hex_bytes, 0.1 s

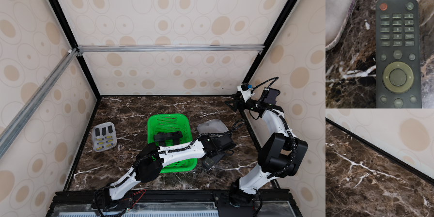R 396 607 588, -63 34 70, 74 0 67, 75. L 282 755 341, 38 85 37, 63 5 -78, 65. Camera 881, 1 76 65, 100 -1 0

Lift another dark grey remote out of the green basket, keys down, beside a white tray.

8008008008008008003297DD7747AD8037D384050A
